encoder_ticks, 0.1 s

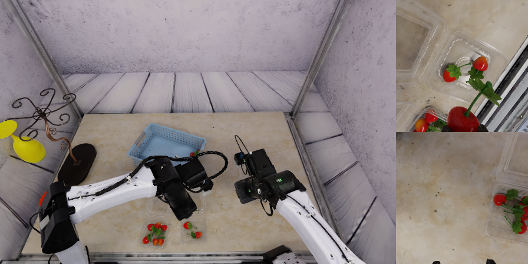R joints 21 59 53 -58 -1 -1, 226 -220 169, 43 16 -89, 36 -93 1, 31. L joints -61 102 89 -68 7 -4, 156 -25 142, -4 -19 -98, -84 -52 14, 17. Camera -131 -67 874, 66 0 -75, 0 -100 -1
2292,2717,2651,1383,2038,2038,31,1349,3206,3058,1270,2128,2000,17

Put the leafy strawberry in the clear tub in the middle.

2291,2717,2650,1385,2037,2038,32,1324,3179,3024,1261,2112,1967,11
